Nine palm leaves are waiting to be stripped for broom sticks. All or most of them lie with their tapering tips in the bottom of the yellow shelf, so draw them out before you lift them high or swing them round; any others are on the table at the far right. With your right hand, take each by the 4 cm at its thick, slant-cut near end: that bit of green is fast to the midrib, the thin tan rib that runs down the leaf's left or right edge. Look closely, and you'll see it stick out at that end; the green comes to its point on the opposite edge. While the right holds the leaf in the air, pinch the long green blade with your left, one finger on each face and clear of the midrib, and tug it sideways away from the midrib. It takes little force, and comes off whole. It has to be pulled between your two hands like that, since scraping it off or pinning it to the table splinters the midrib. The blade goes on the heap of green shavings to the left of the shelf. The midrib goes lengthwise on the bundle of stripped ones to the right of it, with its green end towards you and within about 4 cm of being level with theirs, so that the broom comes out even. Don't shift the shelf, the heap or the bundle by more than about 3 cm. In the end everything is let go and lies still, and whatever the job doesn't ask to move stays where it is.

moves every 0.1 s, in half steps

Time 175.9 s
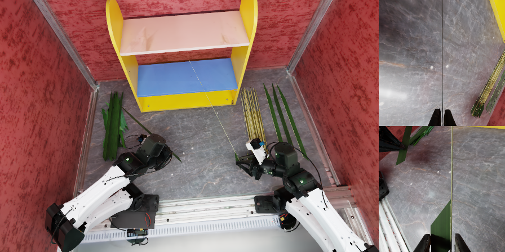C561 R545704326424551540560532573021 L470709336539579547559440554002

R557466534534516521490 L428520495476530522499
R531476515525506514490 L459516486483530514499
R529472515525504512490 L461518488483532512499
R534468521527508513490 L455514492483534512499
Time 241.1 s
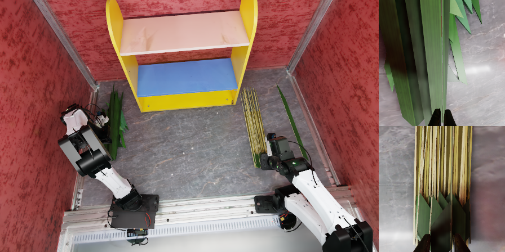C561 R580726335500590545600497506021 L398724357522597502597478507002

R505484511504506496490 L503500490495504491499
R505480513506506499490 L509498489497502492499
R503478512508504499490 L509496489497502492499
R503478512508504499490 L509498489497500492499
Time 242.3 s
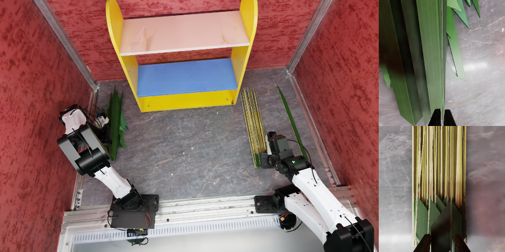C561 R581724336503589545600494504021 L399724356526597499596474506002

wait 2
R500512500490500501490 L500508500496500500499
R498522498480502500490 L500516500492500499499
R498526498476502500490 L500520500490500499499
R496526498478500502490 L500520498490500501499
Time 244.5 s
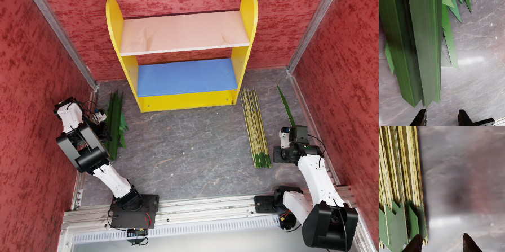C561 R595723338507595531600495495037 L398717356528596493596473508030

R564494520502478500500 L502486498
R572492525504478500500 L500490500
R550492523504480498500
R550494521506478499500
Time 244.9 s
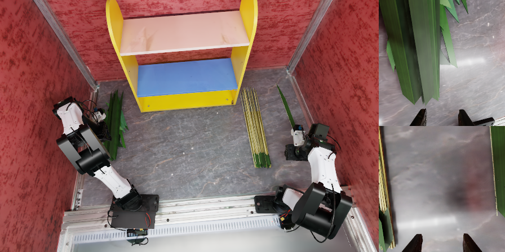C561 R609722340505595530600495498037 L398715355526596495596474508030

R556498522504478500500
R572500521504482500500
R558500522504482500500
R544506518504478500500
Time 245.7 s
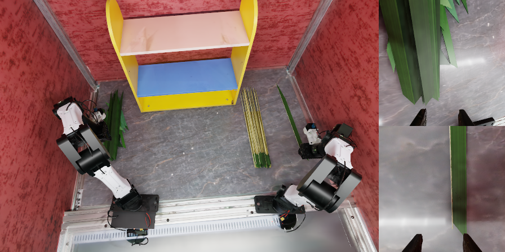C561 R625725343502595530600496508037 L398715355526596495596474508030

R519508514504488500500
R515508512504490502500
R511508509504492502500
R511510509504492502500
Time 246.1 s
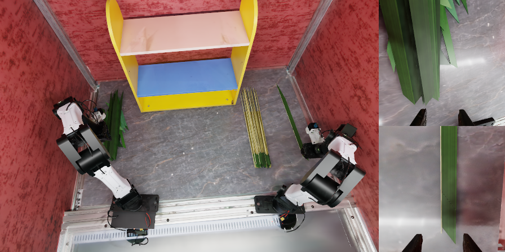C561 R629726344502595531599495510037 L398715355526596495596474508030

R511510507502492502500
R507508507502494504500
R503504506502494504500
R497504506504496504500
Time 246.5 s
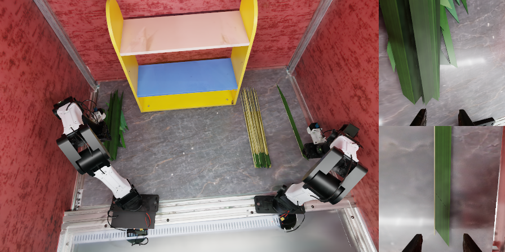C561 R631727345501595531599495512037 L398715355526596495596474508030

R493504505
R494504503
R494506503
R494506501
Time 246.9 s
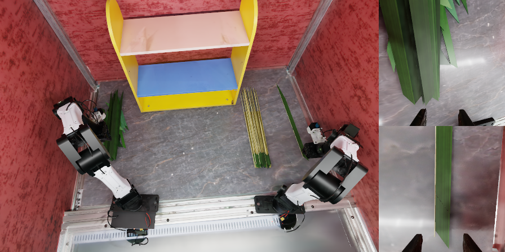C561 R631727345500595532599496513037 L398715355526596495596474508030

R494504499
hold
hold
hold
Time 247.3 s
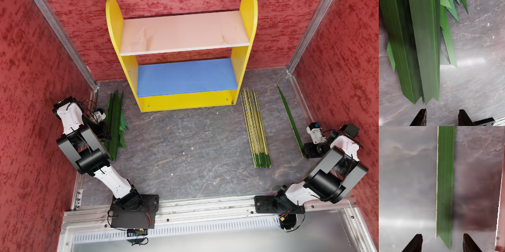C561 R630727345499594533599496513037 L398715355526596495596474508030

hold
hold
hold
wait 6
R504524498498504498500 L531500495498490504500
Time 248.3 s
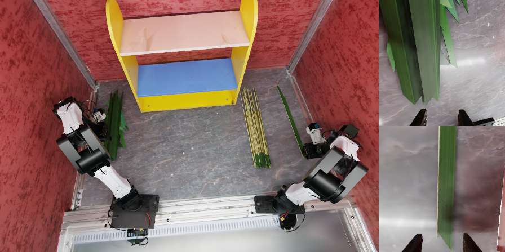C561 R630727345499595532599497513037 L398715355526596495596474508030

R508546497500506498500 L553498493497484508500
R508548497498506500500 L557496490497484508500
R512536499500506498500 L553488491501482510500
R514518505502504496500 L541488494503480510500
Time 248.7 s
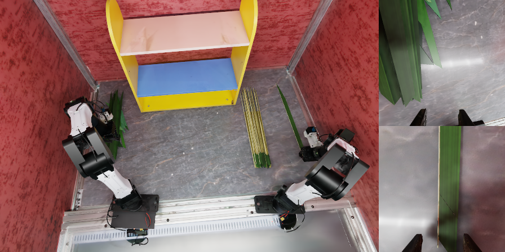C561 R629734344498595531599498513037 L407715355524597493596476512030

R512512505502504496500 L537494490501480508500
R508510503 L533496491499482508500
R506510501 L527496493501484508500
R502510498 L521496492501486506500
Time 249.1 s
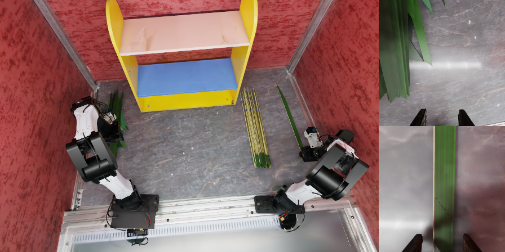C561 R630735344500594533599496512037 L412715354522597494596480520030

R502512498 L519496492501488506500
R502512498 L517496494501490506500
R502510498 L519496492501492506500
R502510498 L517496492502492504500
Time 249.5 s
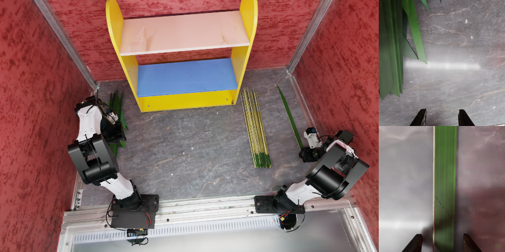C561 R630735344500594533599496512037 L415714353520598494595482524030

R502508498 L511496491504494504500
R502508500 L507498493504494504500
R502508500 L503498494
R502508500 L503498494
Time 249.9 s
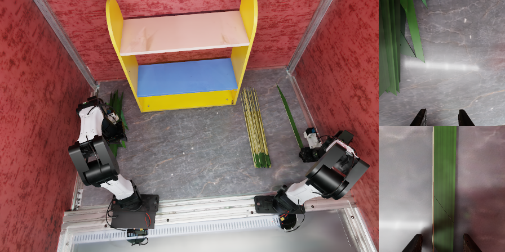C561 R630736344500594533599495512037 L416714353519598494595483527030

R500506498 L503498494
R500506498 L503496494
R498506496 L502496496
R498504496
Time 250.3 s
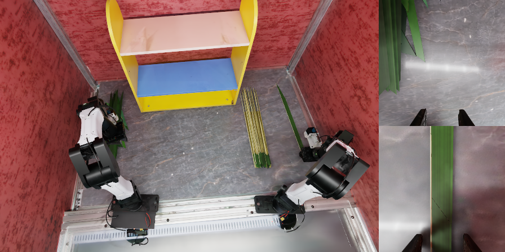C561 R631736344501594534599495511037 L416713353518598496595483527030

R498504496
R498506496
R498506496
R498504496
R498504496
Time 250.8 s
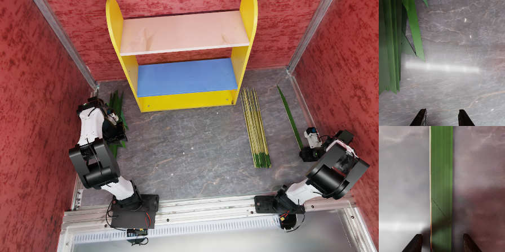C561 R631736344501594534599495511037 L416714352518598496595484527030

R496504496496500502481 L529500495498492502500
R498504496496500502481 L559498492495484506500
R496504496496500502490 L561496490495482506500
R497504494496500502479 L563492492495474508500
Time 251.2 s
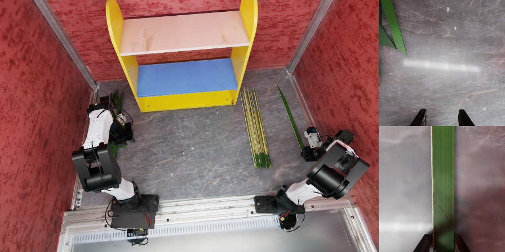C561 R631736345501594534599495511021 L425714351517598495595486528030

R497504494496500502479 L563494492495468510500
R497504494496500502480 L573498489493464511500
R497504494496500502480 L561498490493468509500
R497476490506500503480 L553496493493466509500
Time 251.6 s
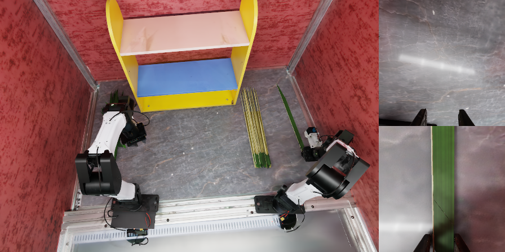C561 R631736345501594534599495511021 L437712349513599494593490537030

R497448486516500504490 L549498493493464511500
R481436492524508498490 L539496492495470510500
R461428510533510491490 L529494491495478506500
R437428524538516486490 L515492491498480504500
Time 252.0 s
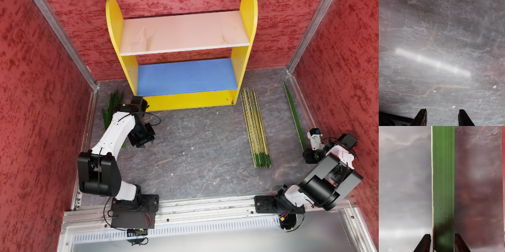C561 R630730341504592540600494505021 L445712348510599492588495547030

R430430533542522484490 L513490489496482504500
R438424536546530480490 L517488486496486504500
R449422533549536477490 L522488482496488504500
R455422530550538477490 L522486482495488506500
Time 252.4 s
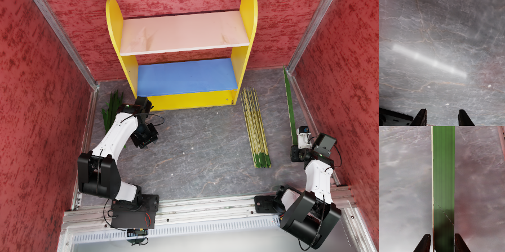C561 R615722344514582555599485497021 L448712346510599492585496553030

R459422526550540479490 L520484482493488505500
R468424521550540481490 L518484482493488505500
R474424518550540481490 L516482483496488504500
R481426510550538481490 L515482485496488504500
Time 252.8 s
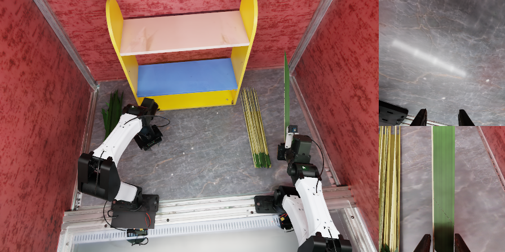C561 R601713346527567569596476485021 L452711343509599490583498556030

R483424508550536481490 L515480485496488504500
R483418504554534483490 L520478484496488504500
R480414502558530484490 L520478482496486504500
R472412497562524486490 L522474476496484504500
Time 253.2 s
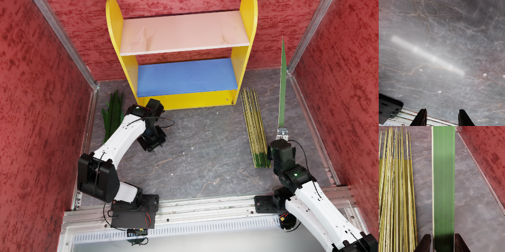C561 R591706346535550579593469478021 L456709340508599489580499559030

R469408493565518488490 L525472472496482504500
R487420493555518493490 L516476477496486504500
R483424488551508497490 L519474474496484504500
R470428483548498499490 L521472470493482505500
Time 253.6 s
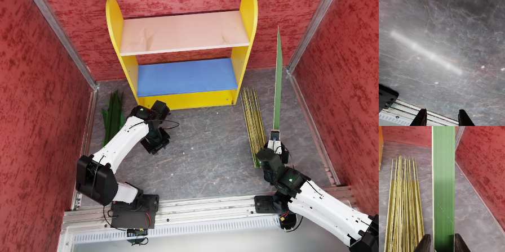C561 R584700344536530589591467475021 L461707337508599489577501564030

R471440485538494500490 L516474475494484503500
R466452481528488497490 L519472472494482503500
R462460478521482492490 L521472468493480505500
R438476472512470483490 L530470465491478505500
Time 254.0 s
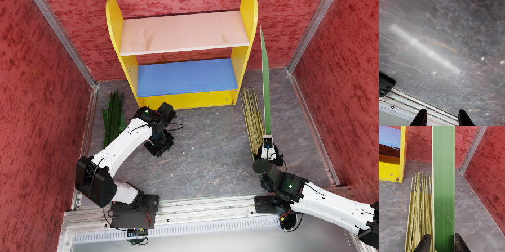C561 R574696341522519596593465485021 L465704333508599488573503568030

R436488472502470478490 L533472467491478505500
R442500476497478470490 L529478475491476507500
R442504478493482465490 L528484479489476507500
R441502482493488467490 L532490485487478509500
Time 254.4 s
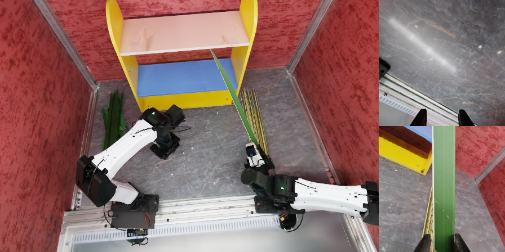C561 R562700337509522597583445505021 L471700329507599488567504574030

R439500482495490467490 L533496491487480509500
R439500484497494468490 L535500495487480509500
R439502484499494466490 L534504497487482509500
R437500486503496466490 L534506501487482509500
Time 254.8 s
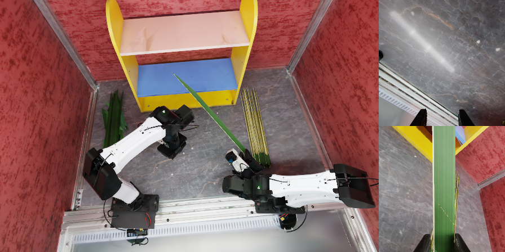C561 R550705334509527596565425515021 L477701329506599485562508578030

R435498486503496466490 L536508505487484507500
R433496485506498462490 L537510510487484507500
R433496485508498461490 L539512514487486507500
R433496485508496457490 L542516518489486507500
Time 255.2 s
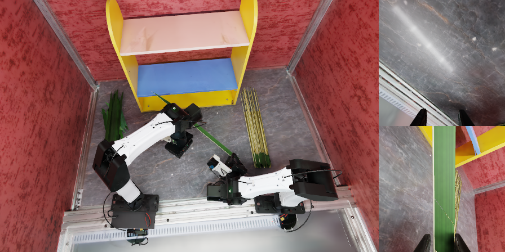C561 R538709332513527595548414518021 L482702331504598482557512581030

R435494486508496455490 L544518518489486507500
R437490486508496457490 L544520520489488505500
R443486488510496459490 L542518522489488505500
R457484490510494463490 L536518520492490503500
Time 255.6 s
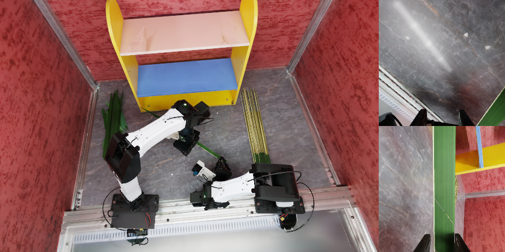C561 R526713330517523596527406518021 L489705334502598479552517584030

R477476494508496475490 L523512510492492503500
R480474494508494477490 L517510508492494503500
R477474494508494479490 L517508508492496503500
R473478493506494478490 L519510508492496503500
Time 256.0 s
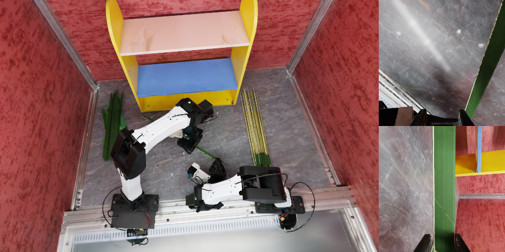C561 R522714329520521596516403518021 L492707337503598478550517585030

R474478495506494480490 L514512505491496505500
R478478496506494482490 L512512503491496505500
R480478496506494484490 L512510503492496503500
R480480494506494484490 L512510503492496503500
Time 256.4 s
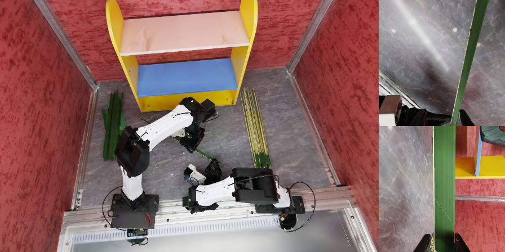C561 R518715328521519596508402517021 L494708338503597477548518585030

R478480494506494484490 L512510503492496503500
R484478496505494486490 L510508501494496503500
R490478497505496490490 L506508499493498505500
R494476499505496492490 L504506498494498503500
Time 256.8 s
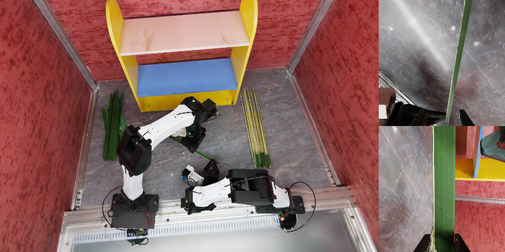C561 R516715328521518596505402517021 L495709339503597477548519586030

R492478499505494494490 L502506498494498503500
R494478499505494494490 L500506498494498503500
R494480499505494494490 L500506498494498503500
R494480499505494494490 L500504498494500503500
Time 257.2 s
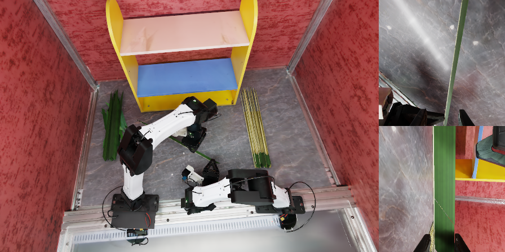C561 R516715328521517596503401517021 L496709339503597476547520586030

R494482499504496496490 L496502496494500503500
R494486499 L495500493
R496492500 L495498493
L496498496
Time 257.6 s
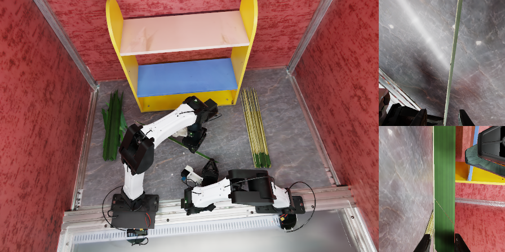C561 R515713327519515597500401515021 L496709339502597474547522585030

hold
hold
hold
hold
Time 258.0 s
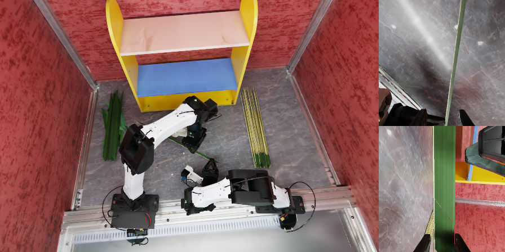C561 R515712327519515597501401515021 L496709338501597474547523585030

hold
hold
hold
L502524502500506498500
L502544502500510496500
